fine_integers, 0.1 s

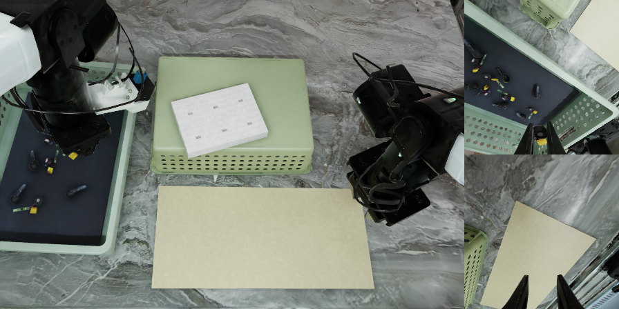R 210 -231 117, -1 1 -100, -91 -42 0, 30. L 293 185 143, -7 3 -100, -84 -54 4, 13. Camera 4 9 712, 43 -6 -90, -3 -100 6
21016,-23062,11666,-26424,16972,150,3024,29259,18514,14335,27489,-15090,-1161,1338

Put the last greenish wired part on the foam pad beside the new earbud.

21026,-23070,11686,-26421,16965,137,2971,30292,19970,13125,29313,-11280,-176,834
